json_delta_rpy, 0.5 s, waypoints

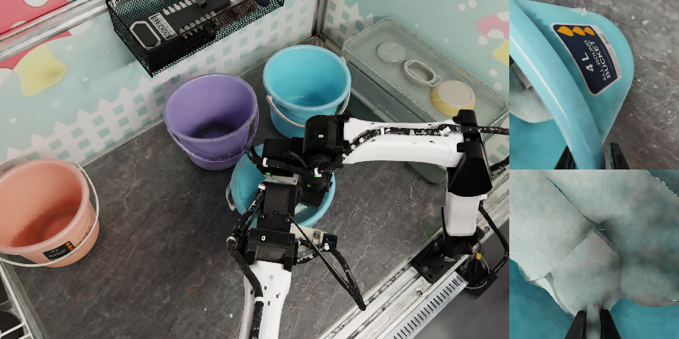R 274 -77 149, 12 -13 -98, 48 -86 18, 9. L 247 43 170, 36 -37 -86, -58 63 -52, 19. Camera 7 286 962, 41 -32 -86, -62 -79 0

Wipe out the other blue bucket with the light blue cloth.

{"right": {"position": {"x": 35.9, "y": -17.6, "z": 27.6}, "rotation": {"roll": 1.9, "pitch": -1.8, "yaw": -1.0}, "grip": 0.00}, "left": {"position": {"x": -1.6, "y": 1.3, "z": -1.8}, "rotation": {"roll": 0.7, "pitch": 0.7, "yaw": -0.3}, "grip": 0.06}}
